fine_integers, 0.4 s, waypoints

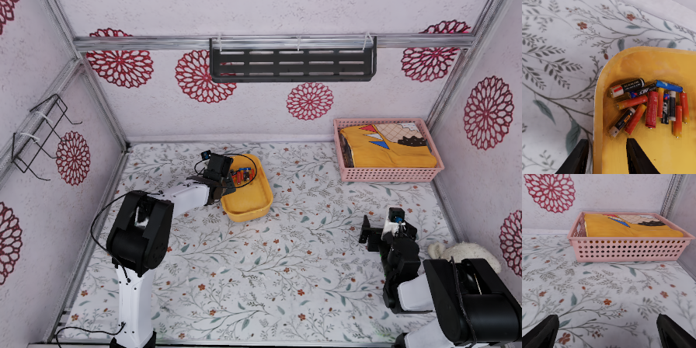R 354 -318 101, 97 -9 -23, -8 -100 4, 88. L 521 169 50, 65 5 -76, 27 -95 18, 35. Camera -105 1 882, 63 3 -78, 2 -100 -3
35391,-31837,10145,23982,-670,19018,8760,52142,16897,4953,28376,4906,10698,3512

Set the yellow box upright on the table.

35392,-31837,10150,23980,-670,19019,8760,51928,17167,4477,28439,4930,10845,3501
